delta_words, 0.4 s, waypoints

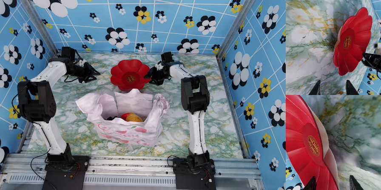R 44 854 628, -66 72 20, 69 69 -23, 45. L -252 775 593, 61 73 31, 64 -69 34, 35. Camera 900, 1 86 52, 100 -1 0

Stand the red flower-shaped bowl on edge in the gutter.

R right 0 tipaway 0 close 5 L down 2 tipaway 0 open 1
